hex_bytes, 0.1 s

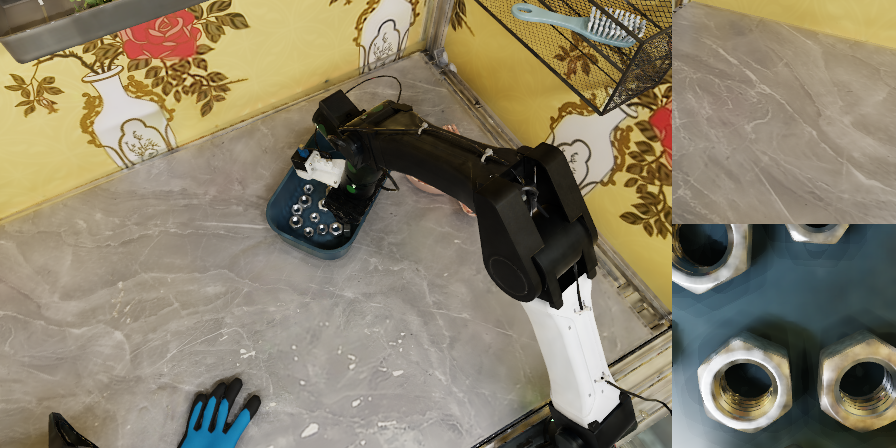R 9 717 400, -16 98 7, 47 2 88, 45. L -396 626 11, -60 20 78, 77 -14 63, 90. Camera 744, -2 89 46, 100 2 0

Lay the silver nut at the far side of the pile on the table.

7F68018238008008007C9800800800800800800000
